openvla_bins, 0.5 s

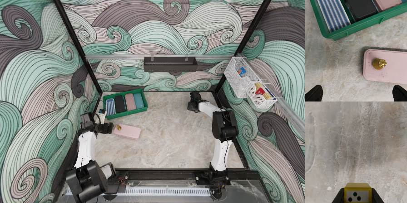R 339 53 1034, 19 13 97, 95 21 -21, 29. L -320 164 842, 7 2 100, 99 10 -8, 93. Camera 895, -1 -65 -76

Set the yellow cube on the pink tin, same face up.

84 140 116 128 111 106 0 108 133 115 130 103 100 255
